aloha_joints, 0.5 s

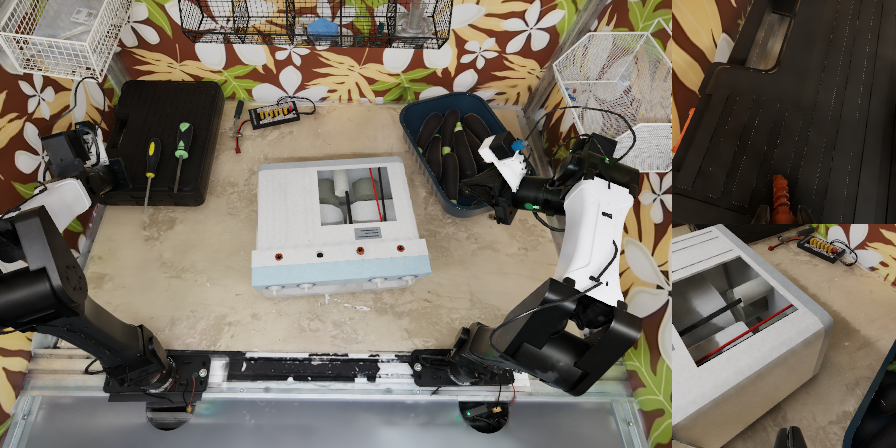R joints -30 76 70 -73 -60 -78, 279 -295 248, 49 71 -50, 82 -57 -1, 0. L joints 21 96 58 -6 5 4, 425 451 104, 69 18 -71, 24 -97 -1, 13. Camera -113 -36 834, 48 -2 -88, -2 -100 1
[0.365, 1.675, 1.009, -0.107, 0.082, 0.076, 0.14, -0.517, 1.334, 1.224, -1.280, -1.040, -1.368, 0.00]

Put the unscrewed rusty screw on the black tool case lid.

[0.366, 1.719, 0.984, 0.063, 0.116, 0.081, 0.00, -0.517, 1.334, 1.224, -1.280, -1.040, -1.368, 0.00]
